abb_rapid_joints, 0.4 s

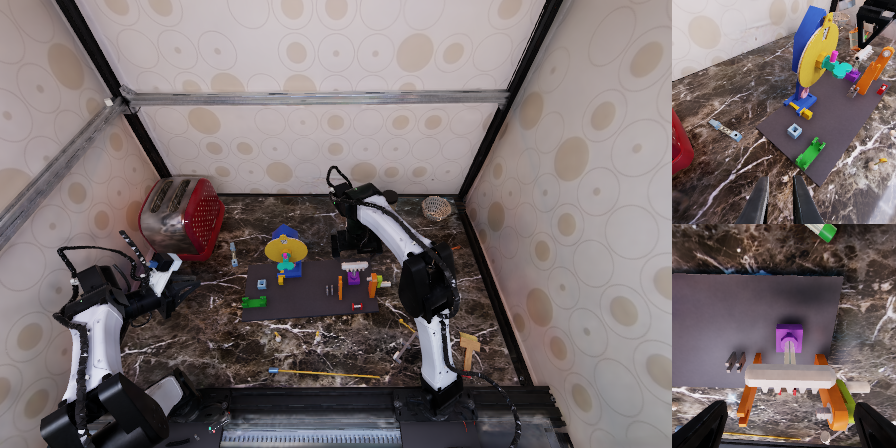R joints 28 121 114 -83 1 23, 357 -117 147, -1 -1 -100, 9 -100 1, 89. L joints 35 60 44 -54 60 68, 242 302 208, 65 -61 -45, -68 -73 0, 18. Camera -127 -56 885, 64 -1 -77, -1 -100 0
T_ROB_R: MoveAbsJ [27.9,120.5,113.5,-83.1,1.2,23.4], vmax, fine, tool0;
T_ROB_R: g_MoveTo 89.0;
T_ROB_L: MoveAbsJ [35.3,60.4,43.9,-54.2,60.3,68.1], vmax, fine, tool0;
T_ROB_L: g_MoveTo 18.4;

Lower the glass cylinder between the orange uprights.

T_ROB_R: MoveAbsJ [24.9,121.1,120.1,-89.3,1.4,18.8], vmax, fine, tool0;
T_ROB_R: g_MoveTo 84.4;
T_ROB_L: g_MoveTo 18.0;
